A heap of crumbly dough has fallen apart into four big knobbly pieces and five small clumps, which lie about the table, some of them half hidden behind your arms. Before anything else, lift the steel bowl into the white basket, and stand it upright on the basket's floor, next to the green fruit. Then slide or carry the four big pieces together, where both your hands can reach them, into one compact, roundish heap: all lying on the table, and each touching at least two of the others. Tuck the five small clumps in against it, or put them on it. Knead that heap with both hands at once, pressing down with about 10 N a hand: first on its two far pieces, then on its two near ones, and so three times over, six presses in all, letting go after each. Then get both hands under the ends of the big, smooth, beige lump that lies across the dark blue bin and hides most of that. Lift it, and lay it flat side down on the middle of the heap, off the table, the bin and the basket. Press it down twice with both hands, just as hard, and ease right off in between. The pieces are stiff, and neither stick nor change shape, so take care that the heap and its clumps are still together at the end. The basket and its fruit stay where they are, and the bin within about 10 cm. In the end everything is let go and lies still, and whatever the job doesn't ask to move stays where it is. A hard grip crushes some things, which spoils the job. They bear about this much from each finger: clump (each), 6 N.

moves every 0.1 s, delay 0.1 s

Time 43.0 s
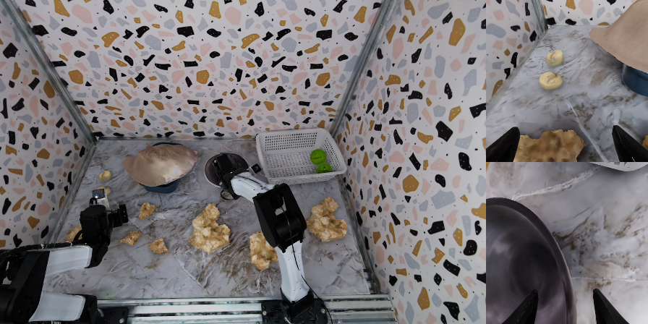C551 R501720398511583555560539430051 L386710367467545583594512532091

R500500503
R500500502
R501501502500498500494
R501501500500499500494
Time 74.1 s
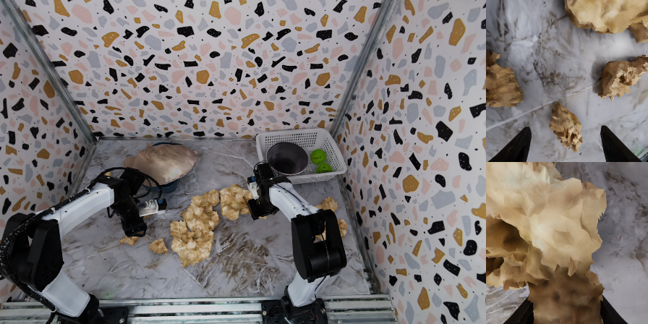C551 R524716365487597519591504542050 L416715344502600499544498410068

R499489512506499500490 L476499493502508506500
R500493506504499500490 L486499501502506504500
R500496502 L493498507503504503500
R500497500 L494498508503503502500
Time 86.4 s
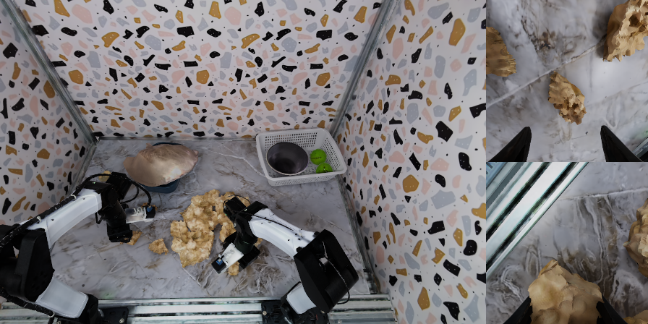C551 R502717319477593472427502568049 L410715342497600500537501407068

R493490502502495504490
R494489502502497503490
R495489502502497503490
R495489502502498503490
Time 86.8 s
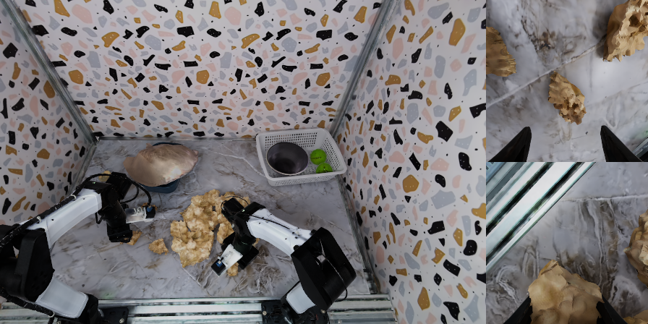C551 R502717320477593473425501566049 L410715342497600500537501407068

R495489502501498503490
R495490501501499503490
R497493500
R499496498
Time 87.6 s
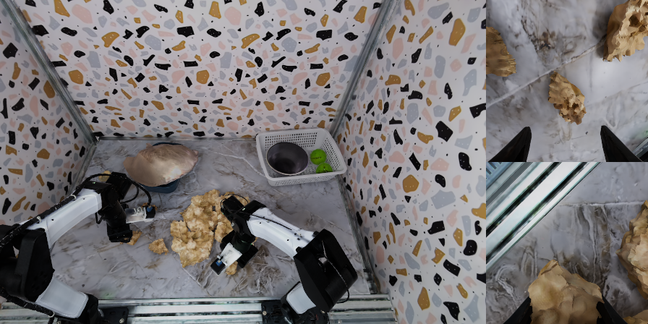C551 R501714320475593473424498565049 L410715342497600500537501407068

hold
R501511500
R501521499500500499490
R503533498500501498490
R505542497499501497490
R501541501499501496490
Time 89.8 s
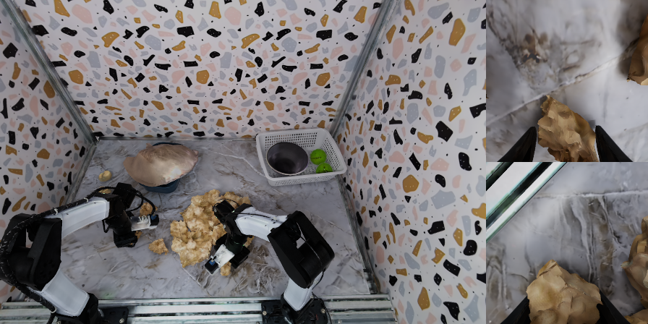C551 R493728325473592472424497565080 L410729342497600501537502407046

R500507503
R500506503
R500504503
R500504503
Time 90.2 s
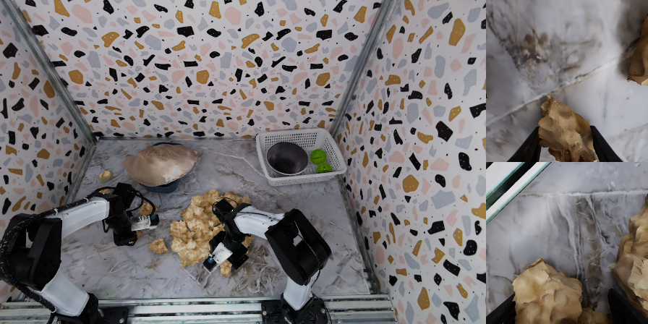C551 R493728325473592471424498565080 L410729342497600501537502407046

R506492502501500499500 L501488499
R511481501501500497500 L501475499
R519468501500502496500 L516460491500510500500
R526455501500504494500 L530448486502519500500
R533455505499518494500 L552449473503534499500
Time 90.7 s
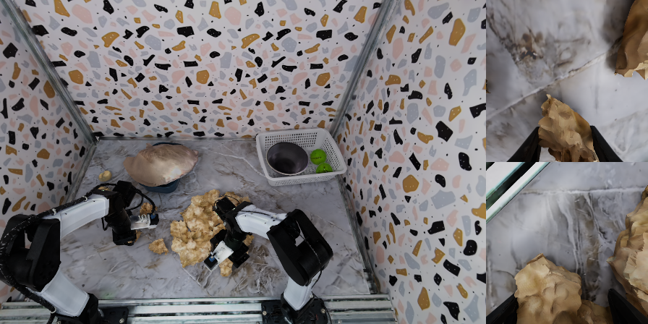C551 R495724327471592473426497567080 L413723340497600499531500405046

R539463507497531494500 L564457464502544500500
R546472506493543494485 L569472457500549500500
R550480501488550494485 L569481456499550501500
R550485497486553494492 L568488460500549500500
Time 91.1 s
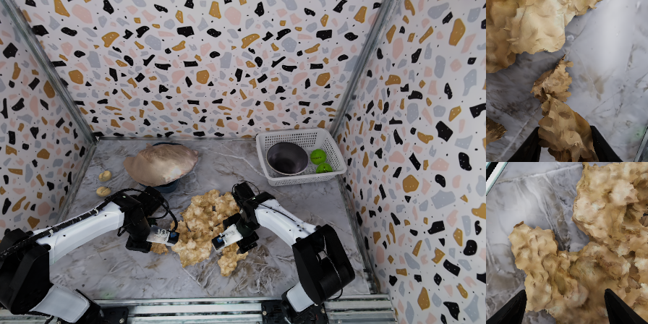C551 R504712338460591492454487588066 L436714326497600500480500402046

R548485498486555495500 L570494463501550499500
R546485499486556497500 L568504466501548499500
R545486500486557498500 L566511468501546498500
R544488499486558499500 L554510478502537497500
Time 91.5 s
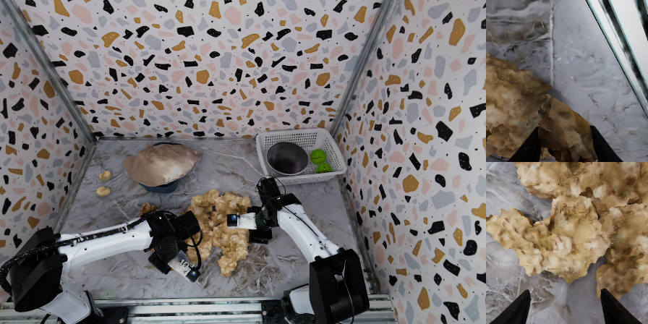C551 R518706345459590512507490599066 L457716311495600500433497426046

R543488500486558500500 L544507487503528495500
R542488502487558501500 L528500497503517495500
R542488504488559501500 L517495503503509495500
R542485507490559501500 L511493505503504496500
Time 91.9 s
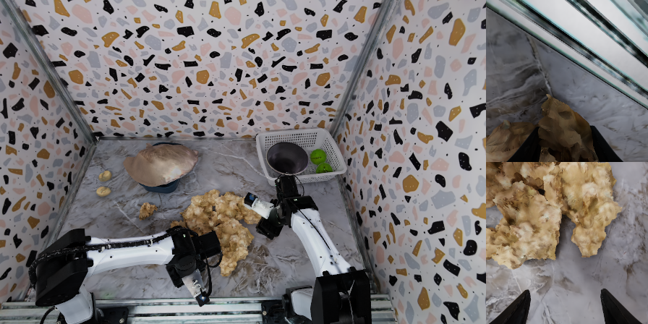C551 R530702349468591528559496581066 L466720307497600500418497443046

R542480511493560501500 L508492505502503496500
R541479511494559501500 L507492505502502497500
R540480509495557501500 L507492505502502497500
R534486504494547501500 L506493503502501497500
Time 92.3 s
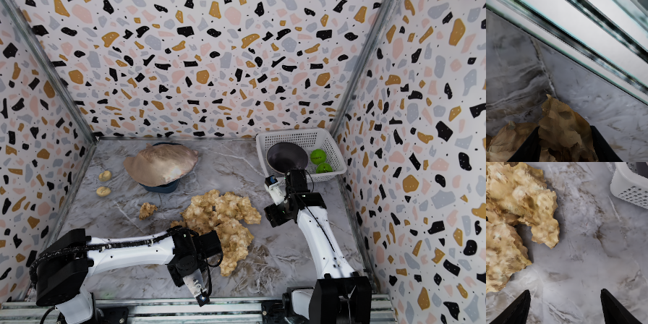C551 R540695357484590541592499539066 L467720307498600501417499445046

R528492498493539501500 L503496502
R519498491493526500500 L501497501
R512500486493516500500 L500497501
R508501483493510499500 L500497501
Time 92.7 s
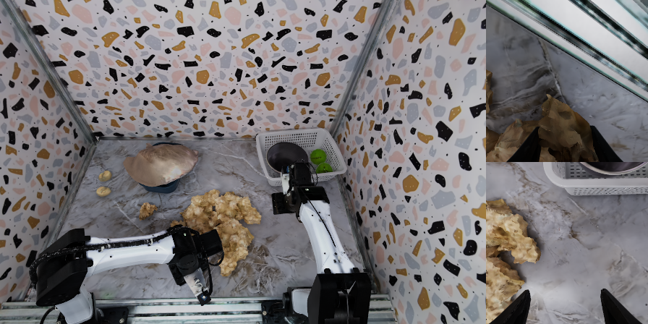C551 R544693360493590544599501513066 L468719308499600502416500445046

R506501483493507499500 L500498501
R505501483493505498500 L500498501
R505501483493504498500 L500498501
R504501484494503499500
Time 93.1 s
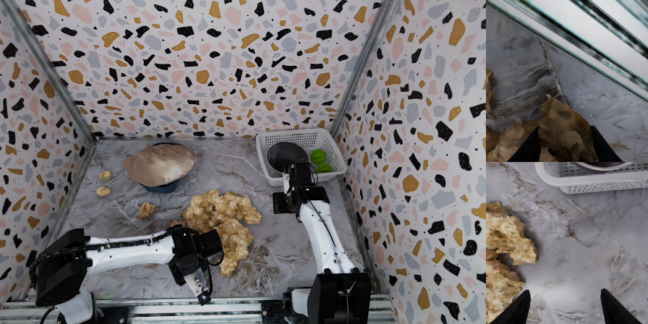C551 R545693360495590543600501508066 L468719308500600502416501445046

R503501487495502499500
R501501489496501499500
R500499493
R500499497
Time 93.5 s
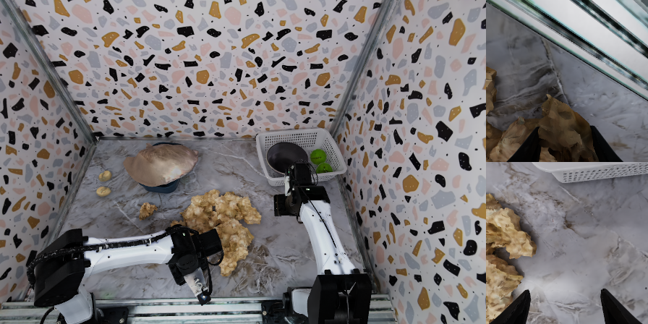C551 R546694356497592538600501506066 L468718308500600502416502445046

hold
hold
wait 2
L499510499499499501500
L499520499498498501500
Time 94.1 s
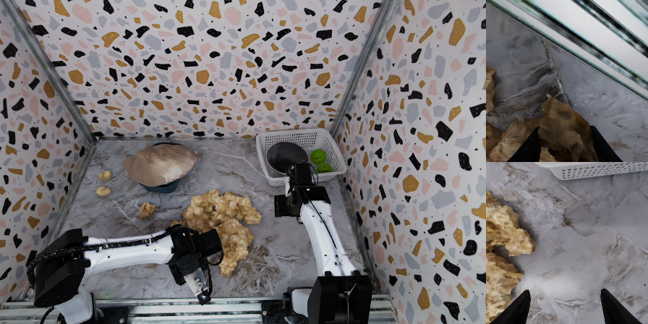C551 R546693356497592538600500506066 L468719308500600503416502445046

L498529500498497501500
L498535501497496502500
L498530507497496502500
L498523512498497501500
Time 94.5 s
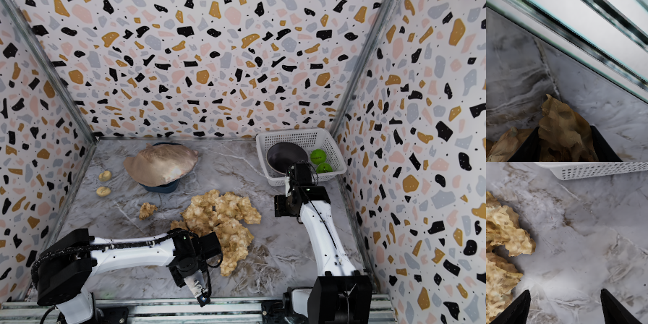C551 R546693356497592538600500506066 L467726308499600502417501444046

L498515514
L497513513
L498512510
L499512508
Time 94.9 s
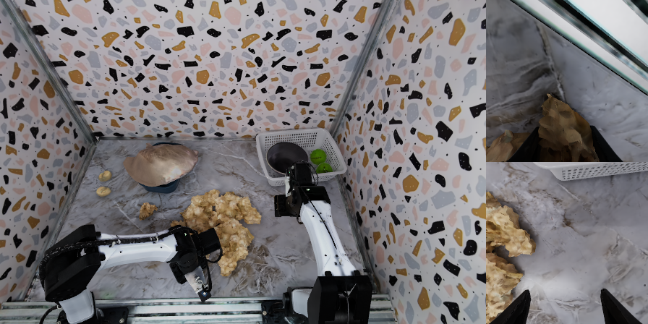C551 R546693356497592538600500506066 L467727310501600499418501443046

L499511508
L499510508
L499510509
L499510509
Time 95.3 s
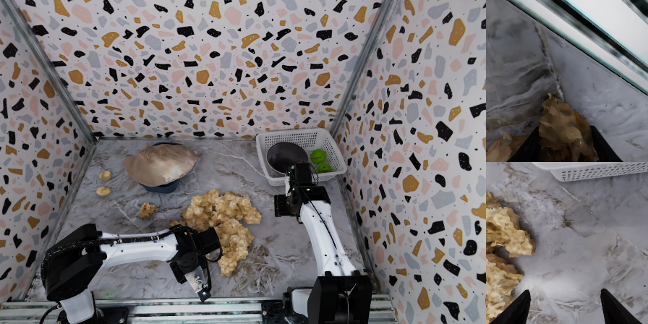C551 R546693356497592539600500506066 L467728310501600499418500443046

L498508508502498502516
L498506508503499502516
L499503505502499501509
hold
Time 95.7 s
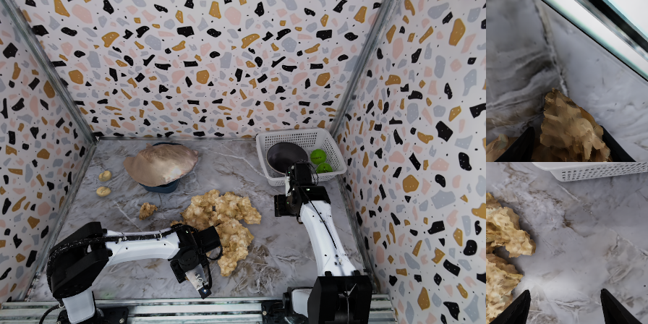C551 R546693356497592539600500506066 L466730313499600501418500442061

L501500498
L501500498
L501489496
L501478494
L500464494498500499500
L499451494
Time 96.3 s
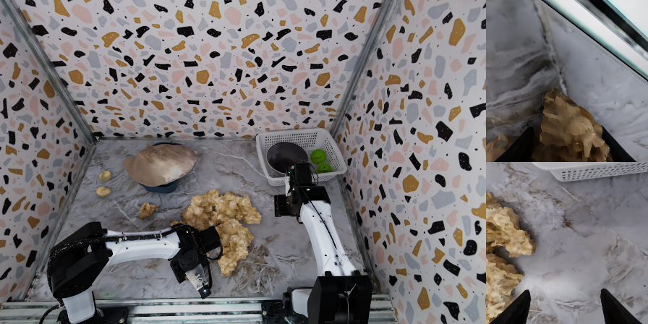C551 R546693356497592539600500506066 L466728313498600500418498442061

L482447505497492496500
L462450514495485494500
L438464523491477494506
L428476525489475493506
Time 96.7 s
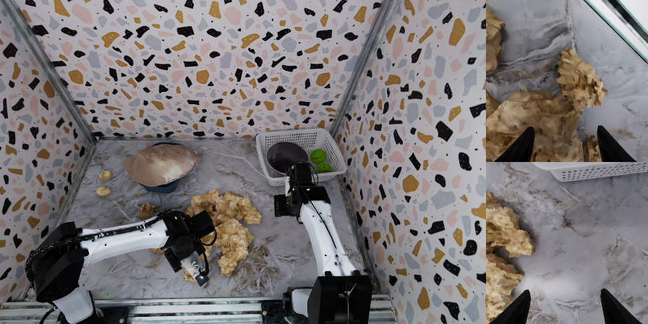C551 R546693356497592539600500506066 L459714323505600504429506430064

L431494519487477492500
L440504516487480490500
L460507507489487490500
L476504504492492490500
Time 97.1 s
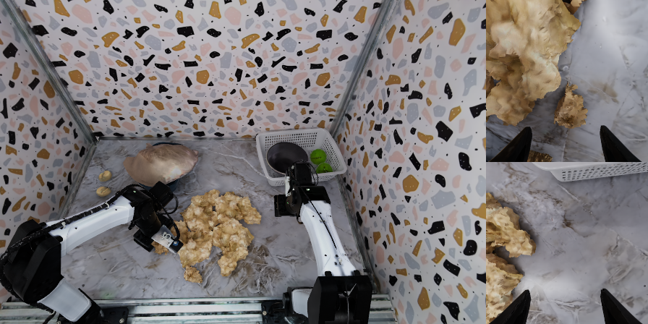C551 R546693356497592539600500506066 L435715335509600497454502411067

L494501497495498491500
L504500490495501493500
L507499487495502494500
L507498487495502495500
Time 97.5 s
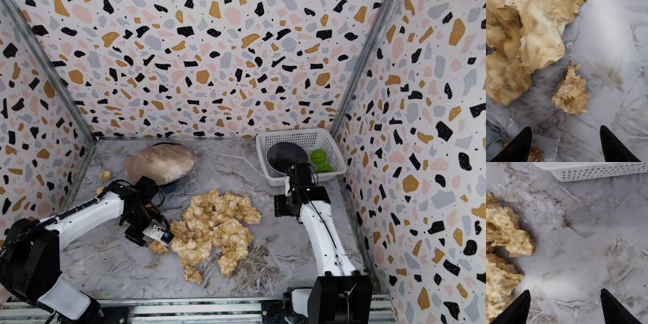C551 R546693356497592539600500506066 L432715337512599497456503410067

L506498487495502496500
L506498487495502496500
L505498488495501497500
L503498490496501498500
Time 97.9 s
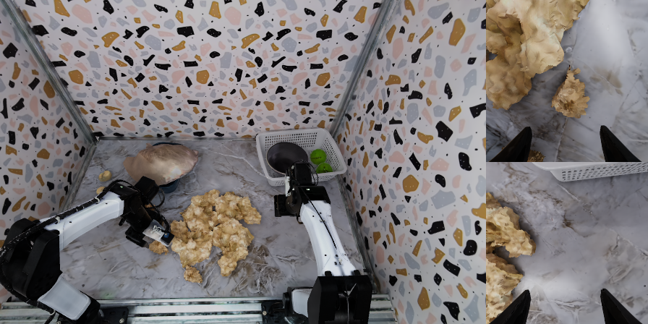C551 R546693356497592539600500506066 L433715336515599495456502410067

L501498493
L500499496
L500499498
hold
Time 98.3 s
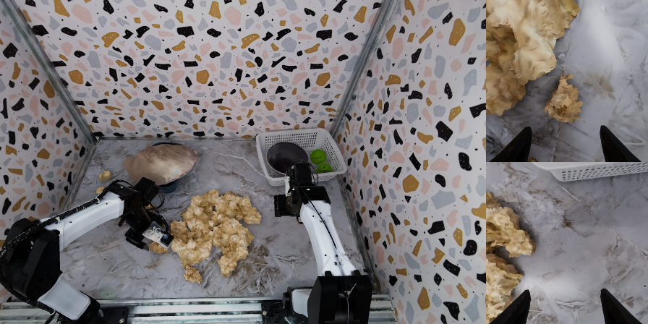C551 R546693356497592539600500506066 L433715334516598492455500411067

hold
hold
L500498501
hold
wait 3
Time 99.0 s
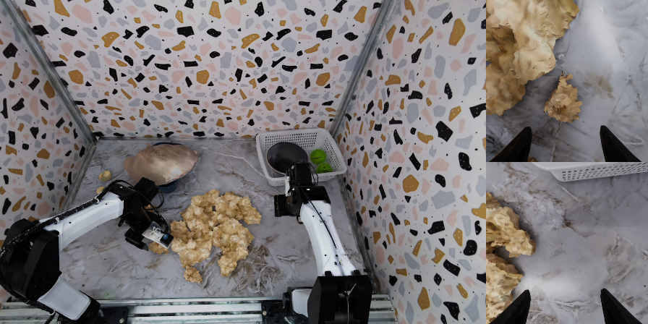C551 R546693356497592539600500506066 L433715334516598493455501411067

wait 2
L501512500
L503523500
L504534499
L506539502
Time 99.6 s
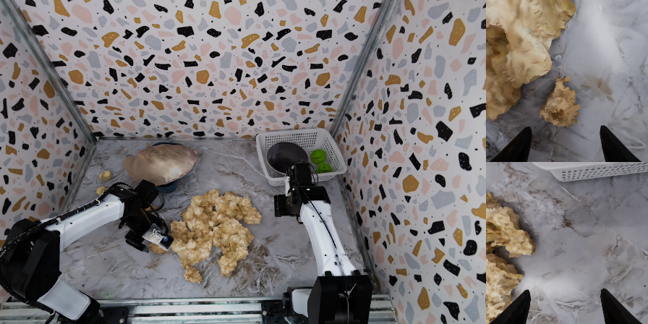C551 R546693356497592539600500506066 L433719332516598492454500411067

L506536505
L506530507
L505518508
L504512507
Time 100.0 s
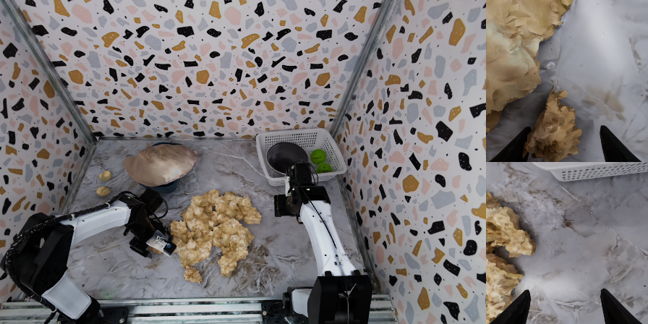C551 R546693356497592539600500506066 L435727332516598492454500411067

L502508505
L501508503
L500508501
L500508501
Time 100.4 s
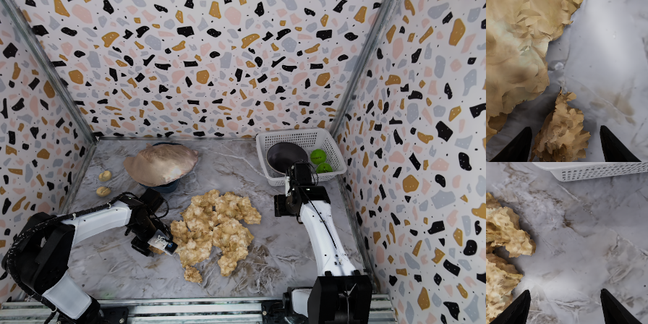C551 R546693356497592539600500506066 L435727333517598494455502411067

L499507500499499501478
L499504500499499501478
L499502500500500500488
hold
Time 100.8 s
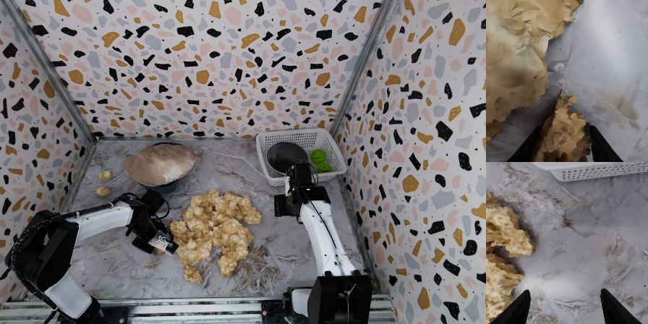C551 R546693356497592539600500506066 L435729333517598493455501411046

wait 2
L500487500
L500474500
L506455497
L514438496501501500500
L539438486502504499500
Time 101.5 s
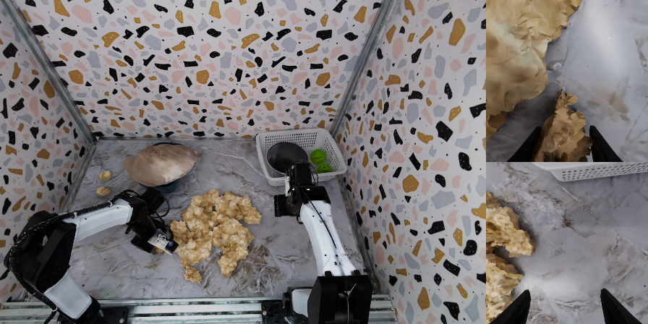C551 R546693356497592539600500506066 L437722333516598492454500411046

L558448473500506499500
L572472462498507501500
L576487461497505501500
L573506467497502501500
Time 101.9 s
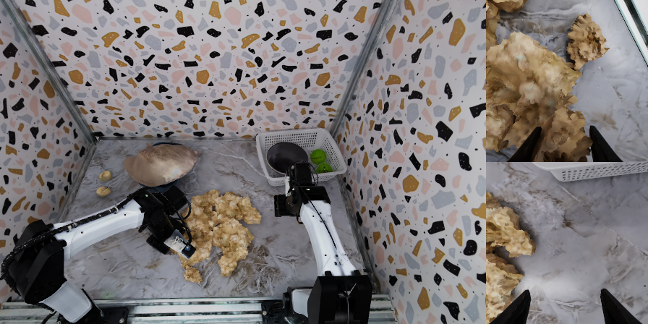C551 R546693356497592539600500506066 L460710323516598492442502419046

L570517473499501501500
L555517484
L545512493502498497500
L528501502503497496500
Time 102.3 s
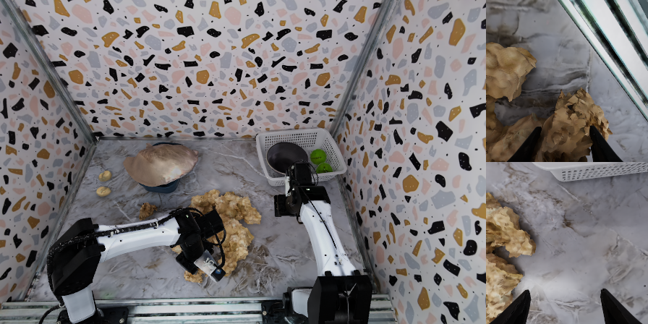C551 R546693356497592539600500506066 L477719312510599487438496422046

L518494508503497495500
L512491508503498496500
L510490507502498496500
L509490506502499496500
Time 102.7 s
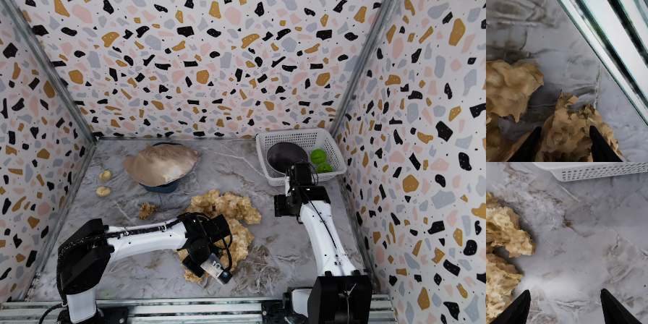C551 R546693356497592539600500506066 L480720313511599488439498421046

L508491506502499497500
L507492504502500497500
L504495503
L501497501
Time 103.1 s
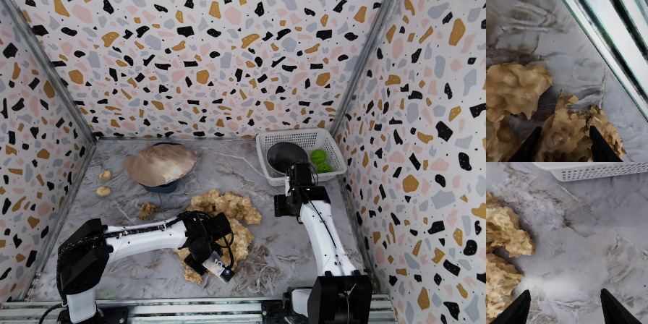C551 R546693356497592539600500506066 L482719314514599490440500420046

L500498501
L500498500
L500498500
L500498500
L501498500
L500498500
L500498500
L500498500
L501498500
hold
L500509501501499499500
L499520501501498499500
L498529503501497500500
L497533505501497501500
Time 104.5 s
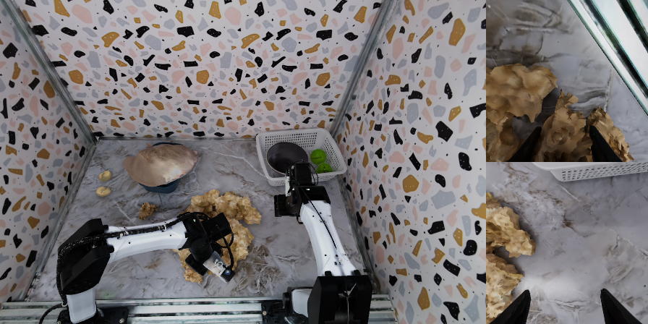C551 R546693356497592539600500506066 L482722314515598491440502420046

L501526512501497500500
L502523516
L500521518500498502500
L501518518
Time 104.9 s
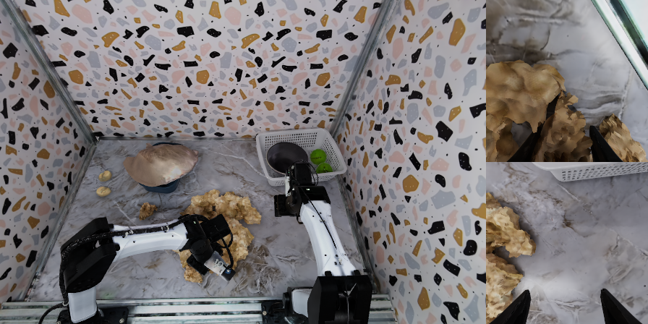C551 R546693356497592539600500506066 L483726318517598494443505418046

L502513513
L501511508
L498511503
L498511502
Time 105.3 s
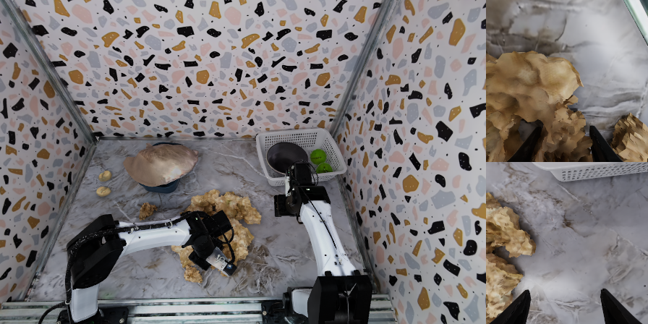C551 R546693356497592539600500506066 L484726320518598495443506418046

L498511502
L498510502
L497507502499500501516
L497505501500499501516
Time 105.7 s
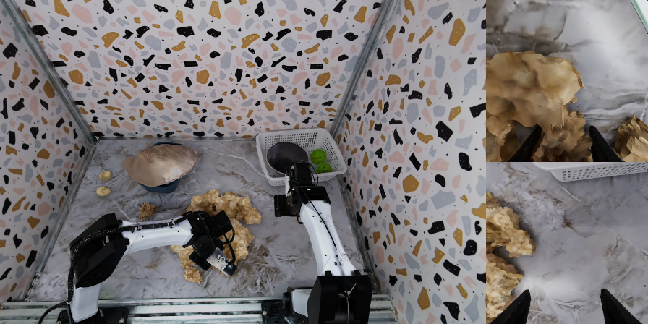C551 R546693356497592539600500506066 L484728321517598494442505419052

L498504500500499501509
L498502497
L498502496
L498502496
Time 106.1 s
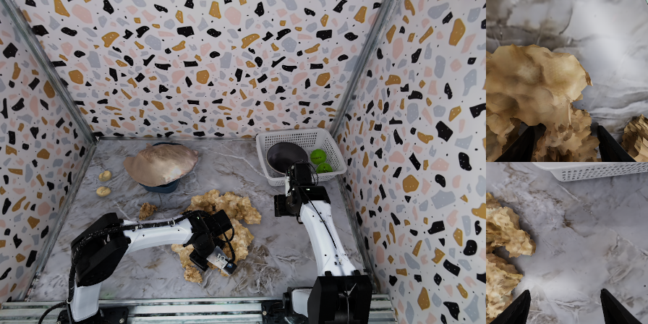C551 R546693356497592539600500506066 L483729322517598495443505418061

L496489495
L493477494498500502500
L492461497498498501500
L495446502498496499500
L497437521500484493500
L495436538501471489500
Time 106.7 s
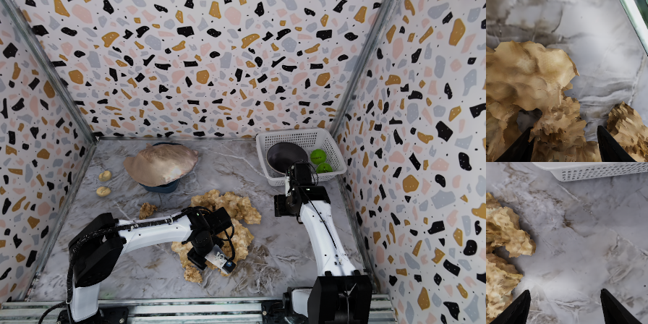C551 R546693356497592539600500506066 L483720323515599494445503416061

L473453546500458487500
L456468546500451485500
L441481541500448483500
L438487540502447481500
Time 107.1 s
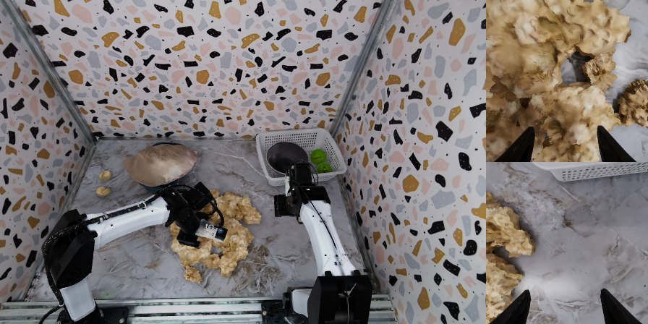C551 R546693356497592539600500506066 L468711338524597504489507401061

L439489544505448479500
L439490547507448479500
L437491549508450479500
L434492550509452480500
